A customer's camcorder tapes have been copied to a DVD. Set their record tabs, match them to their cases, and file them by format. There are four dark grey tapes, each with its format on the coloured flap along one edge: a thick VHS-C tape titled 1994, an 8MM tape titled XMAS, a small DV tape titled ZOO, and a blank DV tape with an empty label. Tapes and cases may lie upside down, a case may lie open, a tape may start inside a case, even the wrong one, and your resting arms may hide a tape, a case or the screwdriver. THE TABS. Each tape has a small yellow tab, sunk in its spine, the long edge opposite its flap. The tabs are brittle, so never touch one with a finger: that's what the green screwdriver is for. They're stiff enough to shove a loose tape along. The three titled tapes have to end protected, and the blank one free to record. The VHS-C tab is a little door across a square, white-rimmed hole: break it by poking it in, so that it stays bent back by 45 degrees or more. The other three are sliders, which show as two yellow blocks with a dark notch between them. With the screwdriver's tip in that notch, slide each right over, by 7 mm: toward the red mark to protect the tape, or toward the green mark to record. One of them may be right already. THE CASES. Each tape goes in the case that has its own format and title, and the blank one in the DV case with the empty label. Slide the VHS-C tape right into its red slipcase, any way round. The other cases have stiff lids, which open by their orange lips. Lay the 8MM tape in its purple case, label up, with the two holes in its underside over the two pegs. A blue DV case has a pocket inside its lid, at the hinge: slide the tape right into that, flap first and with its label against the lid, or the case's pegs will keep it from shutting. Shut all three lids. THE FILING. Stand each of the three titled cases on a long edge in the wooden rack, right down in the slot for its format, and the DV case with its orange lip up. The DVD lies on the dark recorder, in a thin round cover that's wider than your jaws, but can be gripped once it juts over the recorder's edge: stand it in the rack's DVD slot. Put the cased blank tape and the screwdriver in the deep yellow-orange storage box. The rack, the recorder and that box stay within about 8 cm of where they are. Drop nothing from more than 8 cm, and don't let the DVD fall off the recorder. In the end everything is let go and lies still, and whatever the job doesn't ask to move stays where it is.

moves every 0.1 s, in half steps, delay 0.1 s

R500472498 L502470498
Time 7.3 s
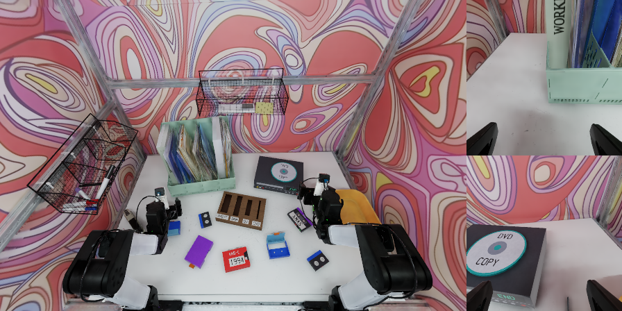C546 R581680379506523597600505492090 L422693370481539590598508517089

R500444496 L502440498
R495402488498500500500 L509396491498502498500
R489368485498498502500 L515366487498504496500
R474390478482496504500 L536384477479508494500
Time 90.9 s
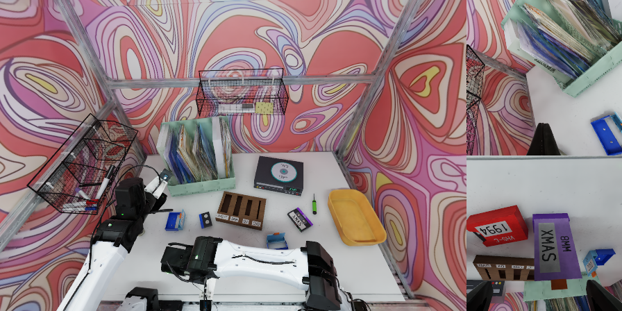C546 R479676303497593537400495504089 L428646356492546588572564473000

R549446582490550529500
R542456593489556533500
R538462589489556537500
R533462583490554541500
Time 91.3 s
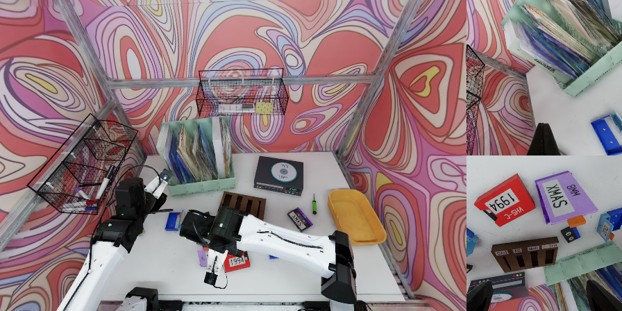C546 R490664318493593536407481532089 L428646356492546588572564473000

R531462580492552543500
R535460579494550545500
R537462577494550545500
R539462577496548545500
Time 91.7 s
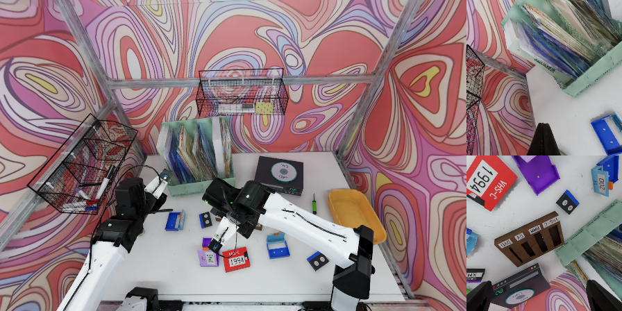C546 R499655331484591538425464555089 L428646356492546588572564473000

R541460577496548545500
R544462572498548544500
R548462572498548546500
R556478569496550547500
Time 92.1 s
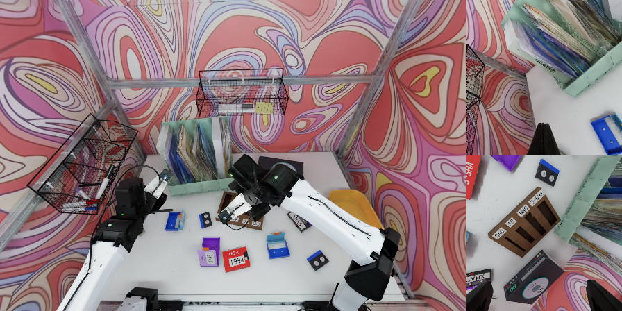C546 R509647343476587543450451571089 L428646356492546588572564473000

R560492569496550547500
R564522563492550543500
R559542559490548543500
R557556551488546541500
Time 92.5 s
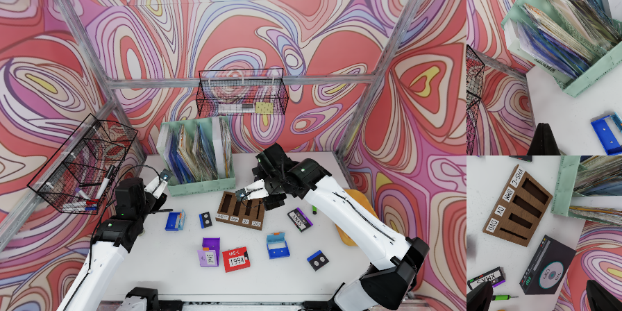C546 R522648350474585546476448582089 L428646356492546588572564473000

R556560547490546543500
R556558539492546543500
R559556535494546543500
R559554529496546543500
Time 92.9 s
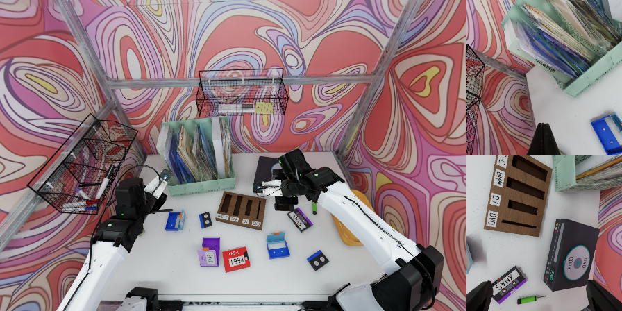C546 R538660353474585545509455589089 L428646356492546588572564473000

R560558525496544543500
R560560517498544542500
R561560513498544544500
R559560507500544544500
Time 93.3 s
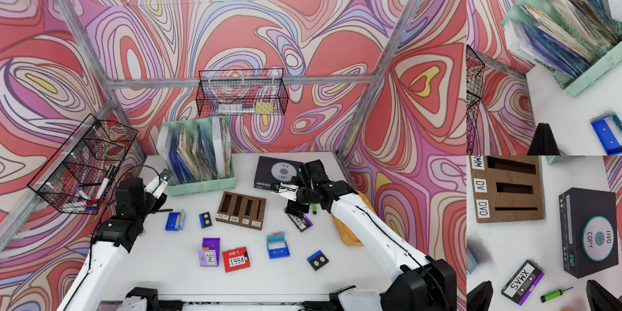C546 R550671353472584547534463587089 L428646356492546588572564473000

R558558503502546544500
R556560495502544544500
R553560489502544544500
R551560484504544544500
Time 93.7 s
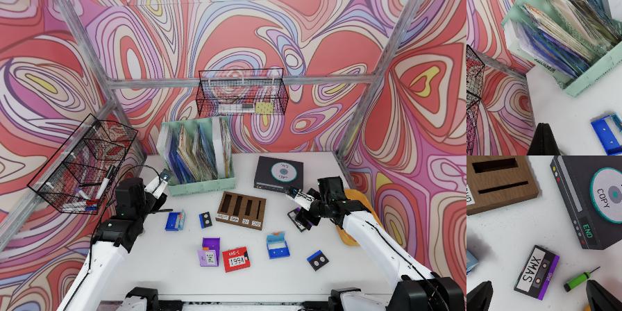C546 R562682348471582550560475576089 L428646356492546588572564473000

R548560478504544544500
R540556474506542542500
R534550475507540540500
R522538480509532533500
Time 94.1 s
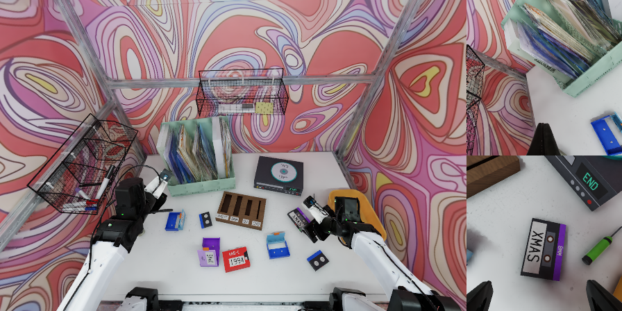C546 R573695340470578555582492556089 L428646356492546588572564473000

R517528486511528529500
R506512501512516521500
R501502508509508515500
R497496514509502509500
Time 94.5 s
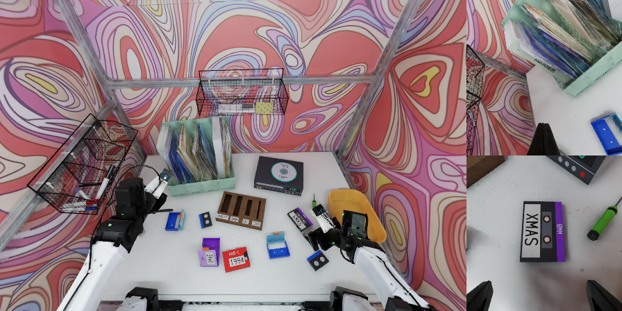C546 R575699336470575559588499547089 L428646356492546588572564473000

R497498512507502507500
R497500510507502507500
R497500510507502507500
R499502506505502506500
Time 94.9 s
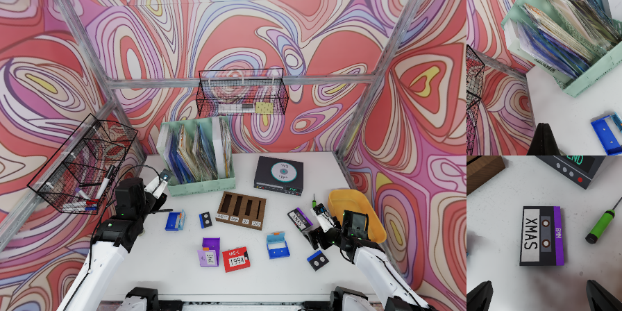C546 R575699337469573561589499546089 L428646356492546588572564473000

R498504504
hold
hold
hold
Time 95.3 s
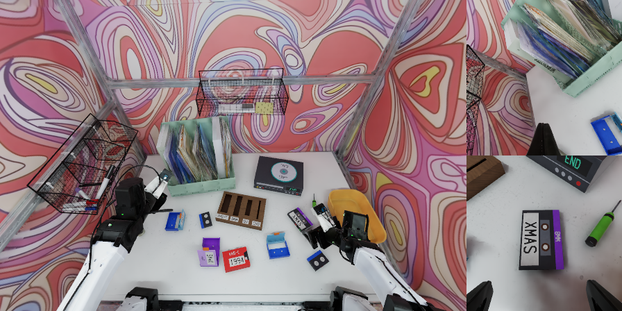C546 R575699338468571563589500545089 L428646356492546588572564473000

hold
hold
R495522506498498500500
R487540517498496498500
R486552525
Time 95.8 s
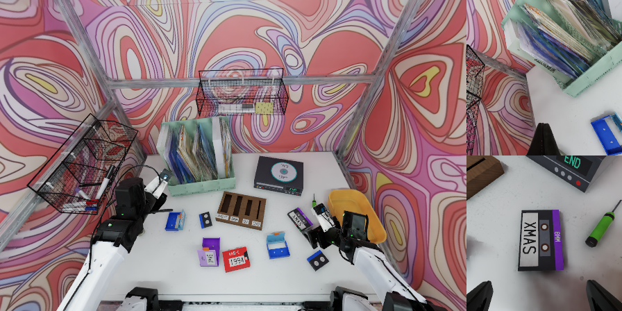C546 R575701339467571562589501545089 L428646356492546588572564473000

R487548531
R495530537510500495500
R499520536512502495500
R503506530512502495500
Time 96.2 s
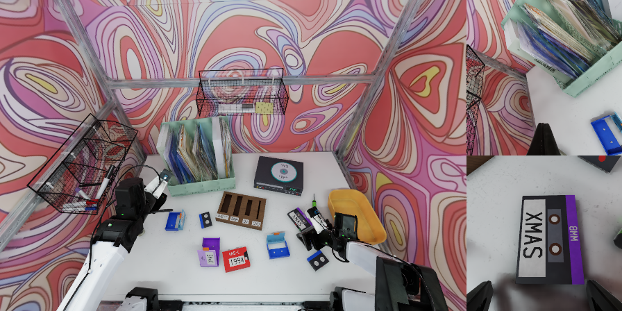C546 R572710340465573559588505547089 L428646356492546588572564473000

R504500518507502493500
R503500508503502494500
R503500506
R502502504
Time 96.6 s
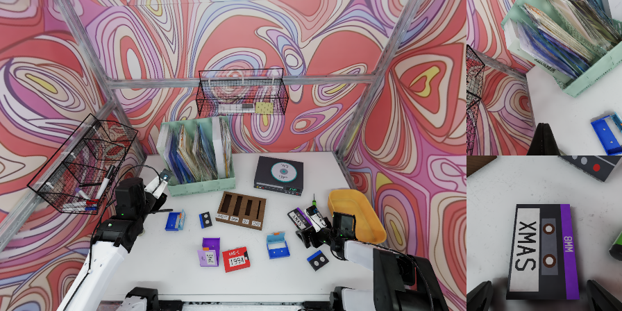C546 R572710343465571561588502547089 L428646356492546588572564473000

R502502504
hold
hold
hold
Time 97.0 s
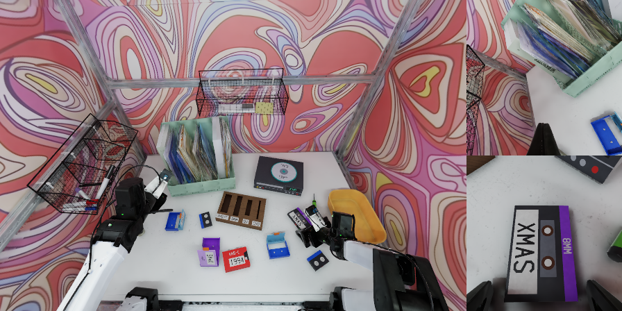C546 R572711344467571562589500546089 L428646356492546588572564473000

hold
hold
hold
hold
R500498500500500502460
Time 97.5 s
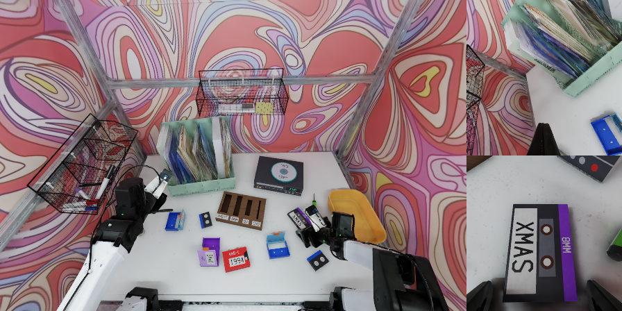C546 R572711344468572562589500546089 L428646356492546588572564473000

R500498500500500502460
R500498500500500502460
R500498500500500502460
R500500500500500502460
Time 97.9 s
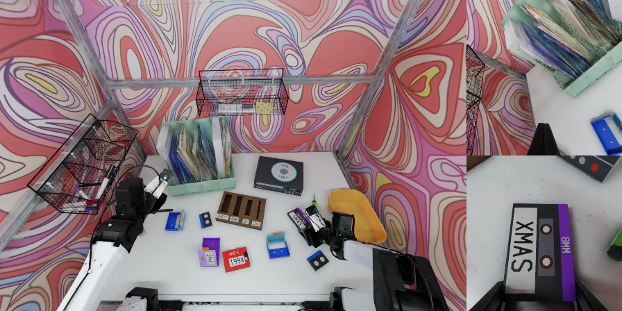C546 R572711344468572562589500546062 L428646356492546588572564473000

R500498500500500502460
hold
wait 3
R500482498
R502466500500502500490
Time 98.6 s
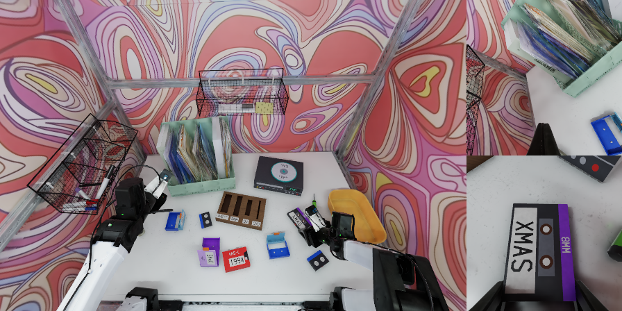C546 R572711343467572562589501546062 L428646356492546588572564473000

R489444507500492496490
R478424520503482494490
R451410532505462488490
R426408531505446484490
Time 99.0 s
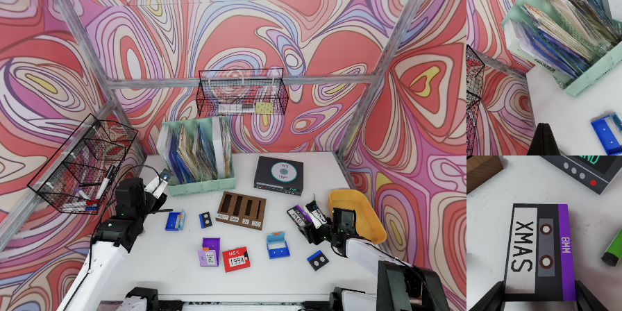C546 R569702346464572560586500552062 L428646356492546588572564473000

R401404517504432482490
R392402505502426480490
R388404484502422480490
R389404470502420480490
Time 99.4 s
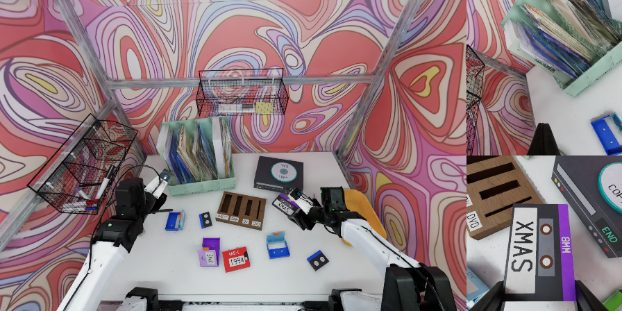C546 R554687350452572550565491575062 L428646356492546588572564473000

R393406451502422482490
R394406439503422484490
R385422446501426488490
R376436459499430492490
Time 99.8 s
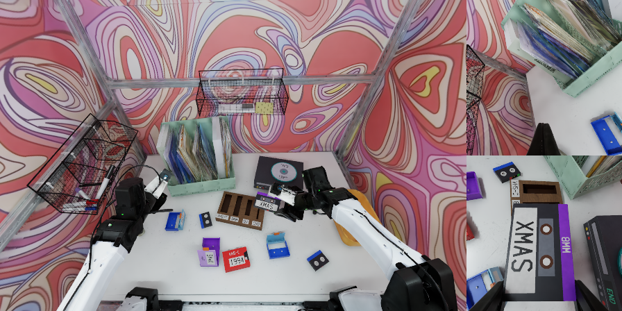C546 R536670347442575532530483594062 L428646356492546588572564473000

R368474483494442497490
R364500504490452501490
R362522510490460503490
R358526510493464507490
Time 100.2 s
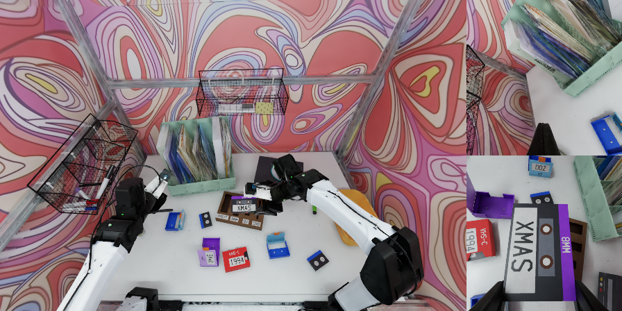C546 R513667346437577510500486599062 L428646356492546588572564473000

R356526501495468508490
R351524497497468510490
R352528489497470512490
R354534481495472512490
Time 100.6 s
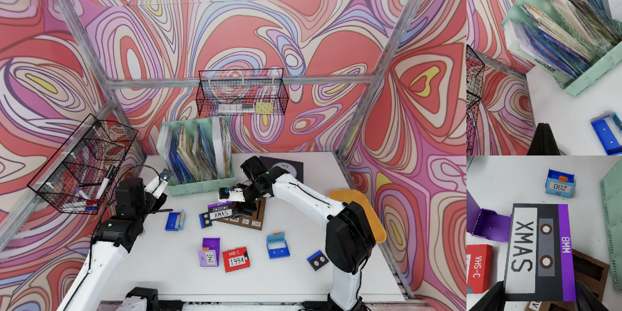C546 R488677345436576493480492598062 L428646356492546588572564473000

R361544468493474511490
R362548462493474511490
R369552451495474510490
R373556443493476509490
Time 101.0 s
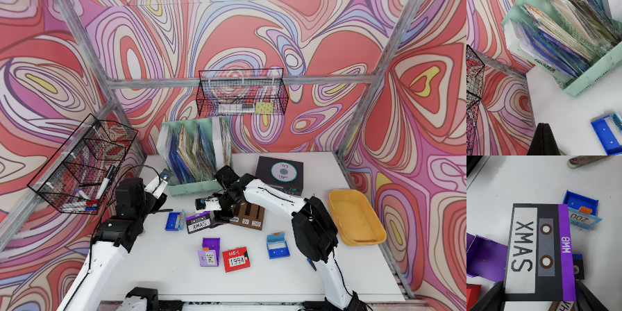C546 R469686340437575481468496595062 L428646356492546588572564473000

R382560434493476509490
R385564430493476509490
R413552441495482508490
R434540458497486508490
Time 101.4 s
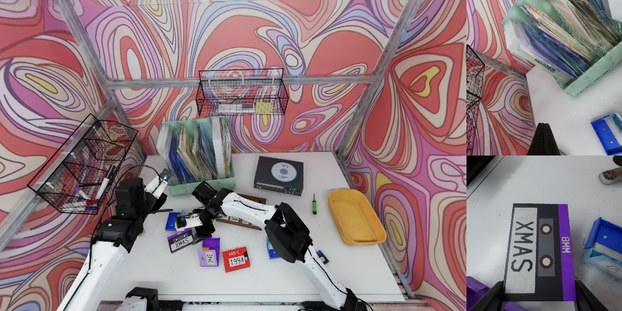C546 R451700329439573470455500590062 L428646356492546588572564473000

R460528479499492508490
R471522494501496510490
R480522502501498508490
R486524501501498506490
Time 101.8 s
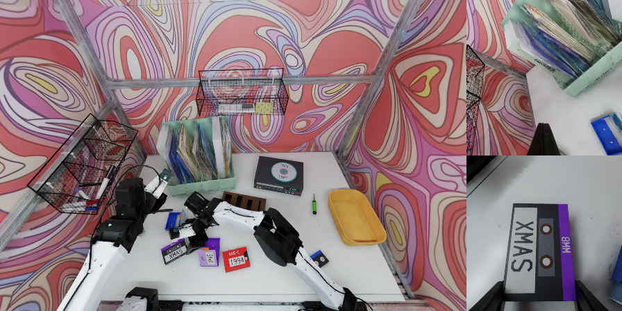C546 R446706324440572466451500587062 L428646356492546588572564473000

R494524499
R498520496
R498514496
R498510496
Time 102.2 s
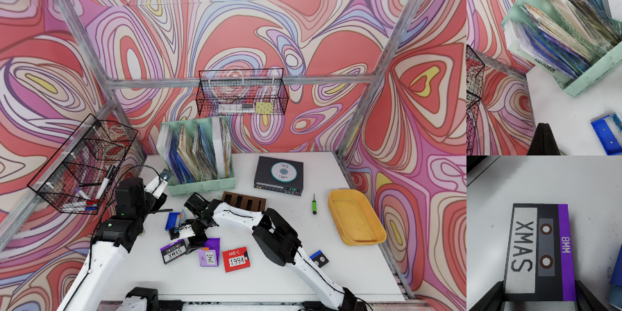C546 R445708325439572467451499587062 L428646356492546588572564473000

R498510496
R500508496
R500504496
hold
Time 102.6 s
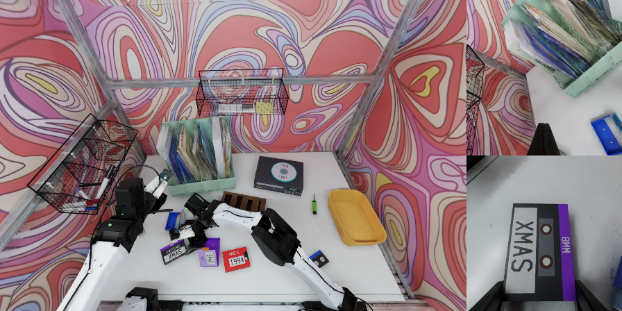C546 R445709325439571466451499587062 L428646356492546588572564473000

hold
hold
hold
R500500500500500500521 L500500500500500500540
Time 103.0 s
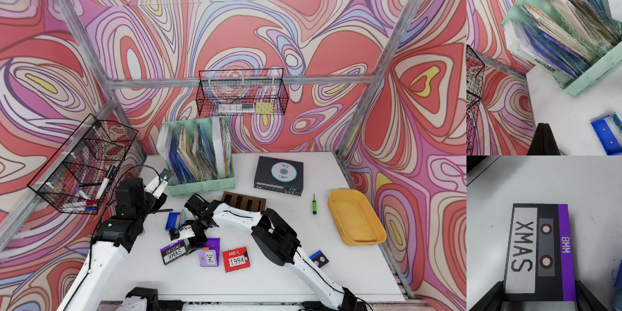C546 R444709325438571466451499587062 L428646356492546588572564473000

R500500502500500500521 L500500500500500500540
R500500500500500500519 L500500500500500500540
R502502502 L500500500500500500540
R502504502 L500500500500500500540
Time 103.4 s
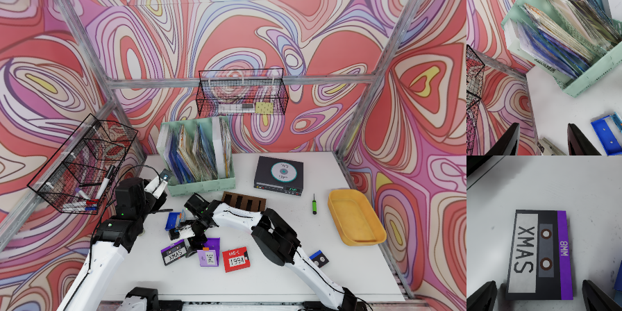C546 R444709324438570465451499587082 L428646356492546588572564473066

R502504502 L500500500500500500521
R502504502 L498500500500500500505
R502504502
R502504502
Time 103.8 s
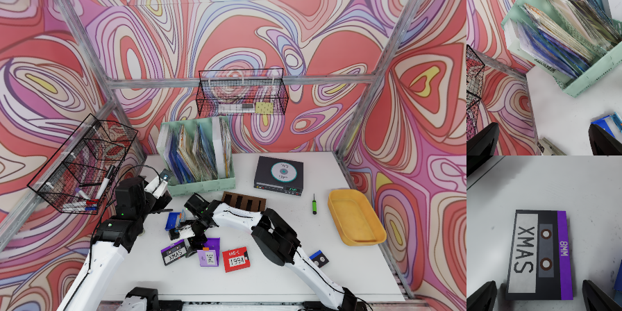C546 R444709324438570465451499587082 L428646356492546588572564473087

R502504502
R502504502
R502504502
R511488509
R519472514
R528450522502504498500
R535424531
R544402544508508503500
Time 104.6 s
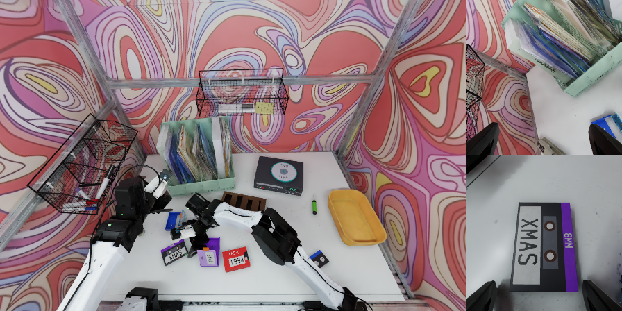C546 R447710325440572464451503587082 L428646356491546588572564474087

R549382552513512507500
R568370562519518508500
R588374567520522504500
R608384569522528502500
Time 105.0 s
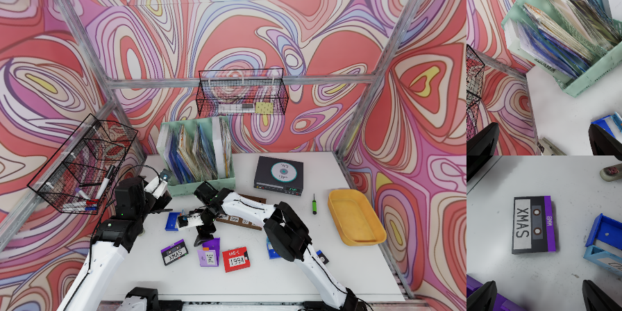C546 R456698333438573471458500591082 L428646356492546588572564473087

R617390570524530500500
R626396561526532498500 L501532492483502512500
R627398555528532498500 L502562482466504523500
R636408542526532496500 L497604462439508539500
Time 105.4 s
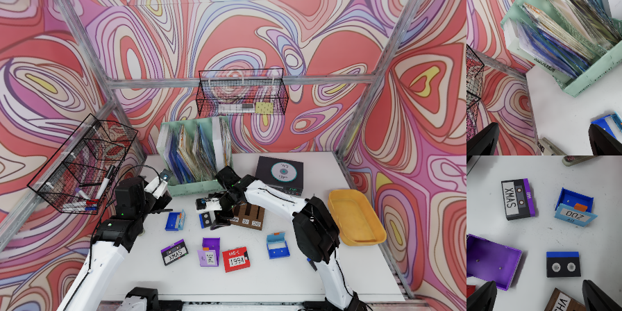C546 R477682345436576491476491597082 L428649356491550586570565470087

R641414534526532494500 L491628441420512551500
R649424523526534494500 L485638419409518556500
R652432513525536492500 L481638401403522559500
R655442501525538492500 L498640390399520543500
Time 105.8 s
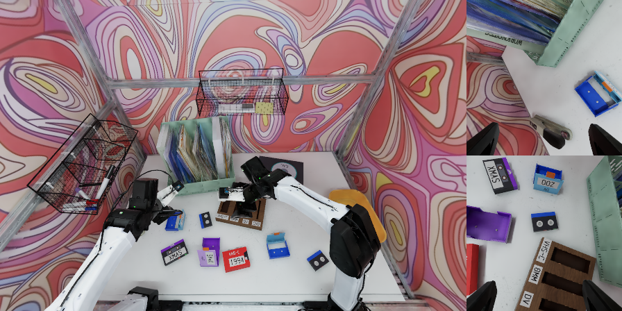C546 R500672349439578511494482598082 L428667349483577562551561439087

R654448495527538490500 L514640382398516527500
R653460485525538488500 L529634375399506513500
R651468479525540488500 L537624368402494503500
R628480477521534488500 L535594374416486499500
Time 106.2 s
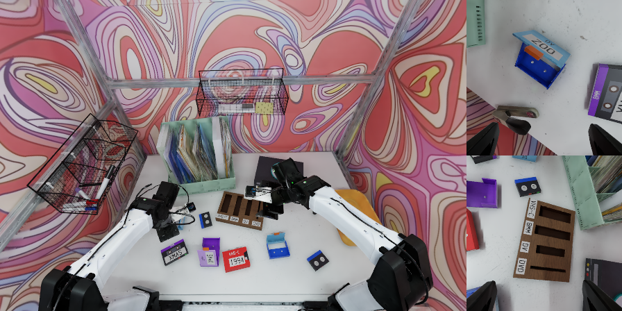C546 R522667347446579529511473596082 L432687337477594526540533415087

R606486477519530488500 L530570381426480500500
R561490489513518493500 L514536410450484502500
R534492495510510495500 L504514433466488505500
R514492501508504497500 L496500452478492504500
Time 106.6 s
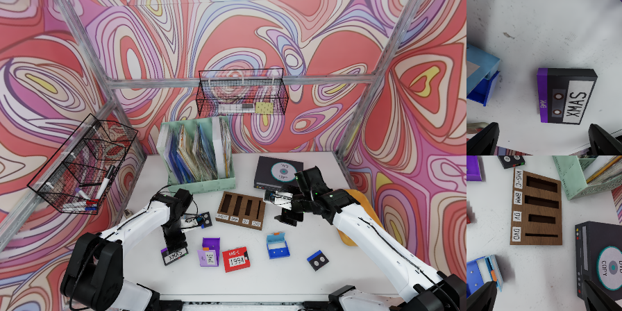C546 R537666344455579541522466591082 L437698326479598497545507411087

R510490501508502499500 L492496459482494506500
R508490501506502499500 L493496462484496505500
R506488501508502499500 L493496462484498505500
R506486501508502501500 L493498466486498505500
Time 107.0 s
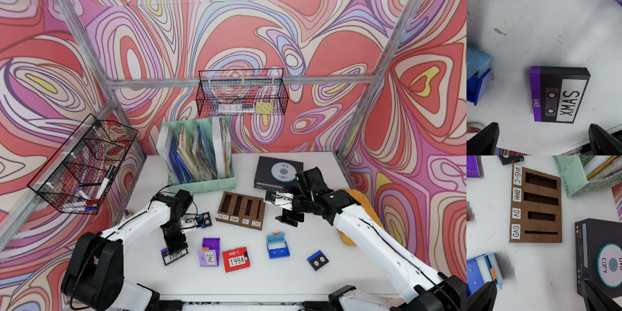C546 R538666344456580542523465591082 L437698324479597493548504412087

R504488502506500501500 L494498474488500505500
R500492504 L494500482492500503500
R498498504 L495500490
R496498502 L497502494
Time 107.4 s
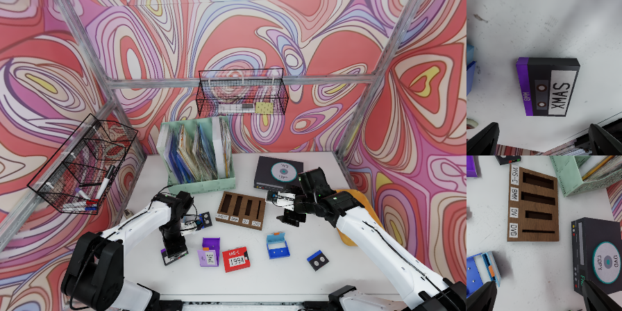C546 R539665343456579544523463590082 L437697321477597489548501412087

hold
hold
hold
L498522498
L498544498498502502500
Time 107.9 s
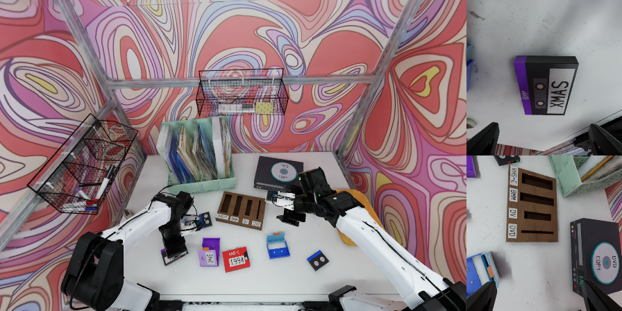C546 R539665344456578544523462590082 L436697320477597488548500412087

L496558500
L497560508
L497550514506500499500
L499540516508502499500
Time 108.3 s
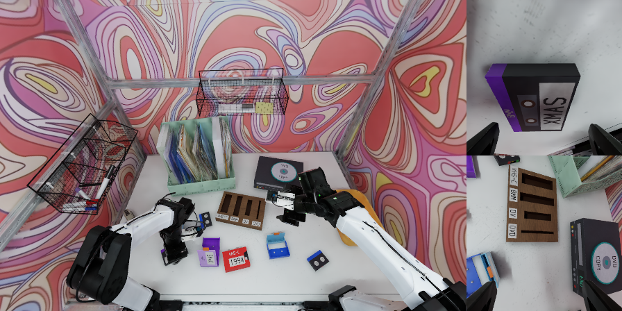C546 R539665344456578544523462590082 L435706317476596484548498412087

L500524518508502499500
L499514516508502499500
L499508514506502499500
L497506510
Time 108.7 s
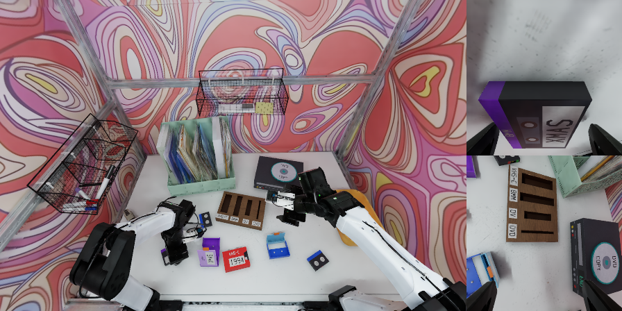C546 R539665344456578544523462590082 L436709318476596486548499412087

L497504508
L497504506
L496504504
L496504502
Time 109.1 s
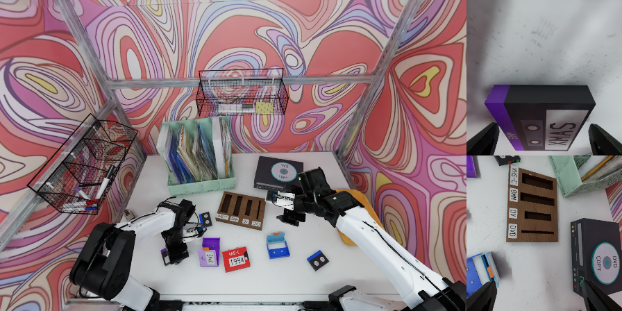C546 R538665344456578544523463590082 L436709319477596487548500412087

hold
hold
hold
hold
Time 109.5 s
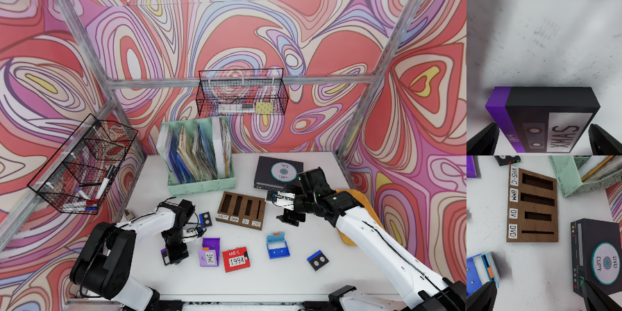C546 R538665344456578544523463590082 L436710320476596488547500412087

hold
L500498500500498500460
L500498500500498500460
L500500500500500500460
L502498498500500500460
